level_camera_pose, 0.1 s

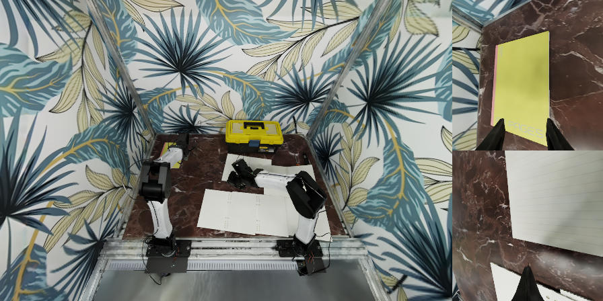R 27 863 463, -49 82 31, 81 56 -20, 0. L -290 822 638, -39 74 54, 88 48 -2, 46. Camera 906, 1 78 63, 100 -1 0
R507716366451582531581556480000 L428705410461574554588548498046

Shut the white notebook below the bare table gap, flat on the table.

R519713352458586528587547485000 L441707392474588541593534487054
